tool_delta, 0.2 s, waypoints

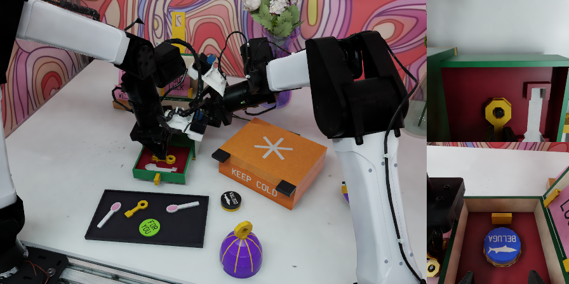R -47 463 669, -89 43 14, 15 -1 99, 44. L -112 517 589, 16 99 -2, -14 1 -99, 6. Camera 566, 0 64 77, 100 0 0

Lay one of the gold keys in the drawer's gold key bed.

R496499501500498502501 L498500503501506501494
